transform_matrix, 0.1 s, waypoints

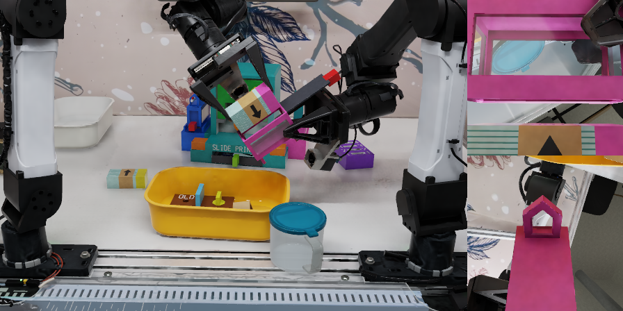R 152 -94 177, -34 93 -15, -90 -37 -23, 34. L 121 -27 231, -49 -56 -67, 18 -82 55, 76. Camera -704 -27 467, 93 2 -37, 3 -100 0
right matrix: 0.266 -0.901 -0.343 0.152 -0.061 -0.371 0.927 -0.094 -0.962 -0.226 -0.153 0.177; gripper: 0.034
left matrix: 0.850 0.182 -0.495 0.121 -0.150 -0.816 -0.558 -0.027 -0.505 0.548 -0.667 0.231; gripper: 0.076

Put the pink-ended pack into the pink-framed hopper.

right matrix: 0.270 -0.899 -0.345 0.152 -0.057 -0.373 0.926 -0.094 -0.961 -0.230 -0.152 0.176; gripper: 0.023
left matrix: 0.848 0.183 -0.498 0.122 -0.150 -0.817 -0.556 -0.027 -0.509 0.547 -0.665 0.226; gripper: 0.065
